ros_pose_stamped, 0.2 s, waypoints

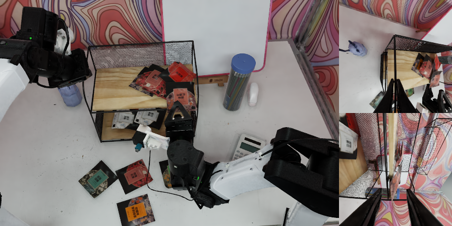R 307 -48 173, 100 -2 -2, 2 4 100, 49. L 399 183 241, 52 -32 -79, -1 -93 37, 4. Camera -120 -1 790, 57 -3 -82, -6 -100 -1
right_pose: {position: {x: 0.3071, y: -0.0476, z: 0.1726}, orientation: {x: 0.502, y: 0.509, z: 0.479, w: 0.509}}
right_gripper: {position: 0.0493}
left_pose: {position: {x: 0.3986, y: 0.1827, z: 0.2409}, orientation: {x: 0.945, y: 0.048, z: 0.267, w: 0.182}}
left_gripper: {position: 0.0035}

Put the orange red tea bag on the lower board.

right_pose: {position: {x: 0.3107, y: -0.0424, z: 0.1820}, orientation: {x: 0.502, y: 0.502, z: 0.491, w: 0.506}}
right_gripper: {position: 0.0498}
left_pose: {position: {x: 0.3945, y: 0.1825, z: 0.2381}, orientation: {x: 0.950, y: 0.048, z: 0.251, w: 0.179}}
left_gripper: {position: 0.0000}
